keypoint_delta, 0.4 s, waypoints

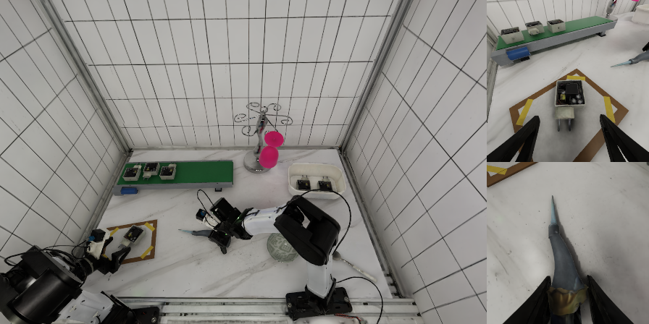R -128 835 388, -53 82 22, 38 0 92, 50. L -472 806 330, 40 48 78, 89 0 -45, 86. Camera 860, -2 74 67, 100 2 0

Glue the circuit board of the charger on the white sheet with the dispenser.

R455411496518507514504507477 L500500500504500498496500502
